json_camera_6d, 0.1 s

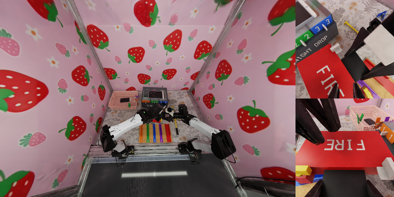R 152 165 797, -92 8 39, 20 -76 61, 60. L 102 134 736, 47 7 88, 70 57 -42, 22. Camera 893, 0 -63 -77
{"right": {"position": [0.152, 0.165, 0.797], "rotation": [-0.350, -0.641, -0.683, 0.199, -0.763, 0.615], "gripper": 0.060}, "left": {"position": [0.102, 0.134, 0.736], "rotation": [0.534, -0.816, -0.222, 0.705, 0.574, -0.417], "gripper": 0.022}}

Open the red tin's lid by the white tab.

{"right": {"position": [0.141, 0.171, 0.787], "rotation": [-0.341, -0.589, -0.732, -0.052, -0.766, 0.641], "gripper": 0.019}, "left": {"position": [0.099, 0.122, 0.747], "rotation": [0.665, -0.687, -0.294, 0.477, 0.693, -0.540], "gripper": 0.022}}
